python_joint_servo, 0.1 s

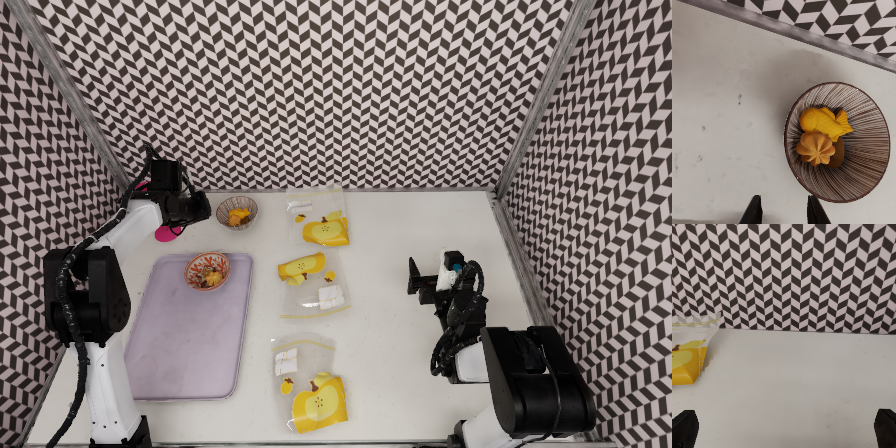R joints 1 89 14 72 -4 0, 378 -285 149, 99 9 -7, 9 -100 -1, 95. L joints -1 121 100 -29 6 -18, 560 284 121, 62 -11 -78, 17 -95 27, 25. Camera -102 -70 868, 64 1 -77, 0 -100 -1
right.servo_j([0.021, 1.560, 0.246, 1.252, -0.078, 0.001])
right.gripper.move(0.095)
left.servo_j([-0.013, 2.119, 1.740, -0.508, 0.107, -0.312])
left.gripper.move(0.025)

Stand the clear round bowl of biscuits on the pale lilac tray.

left.servo_j([-0.004, 2.207, 1.889, -0.658, 0.147, -0.330])
left.gripper.move(0.024)
